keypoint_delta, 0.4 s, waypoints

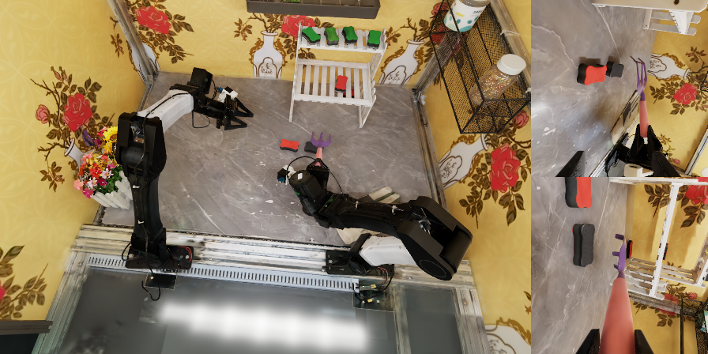R 157 774 448, 20 34 92, 1 -94 35, 23. L -73 749 610, 89 46 -2, 46 -88 11, 50. Camera 897, -1 89 46, 100 1 0

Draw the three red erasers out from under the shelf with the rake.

R564501538467471517464493504 L500500500502496500498504500
